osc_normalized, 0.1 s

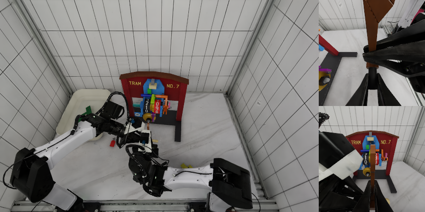R 250 -19 251, 99 -12 -1, -12 -99 -1, 5. L 254 13 203, -11 -85 -52, -99 12 2, 17. Camera -120 -62 880, 64 0 -76, 0 -100 0

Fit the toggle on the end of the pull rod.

[0.000, -0.001, -0.002, 0.000, 0.000, 0.000, 1.00, 0.000, 0.000, 0.000, 0.000, 0.000, 0.000, 1.00]
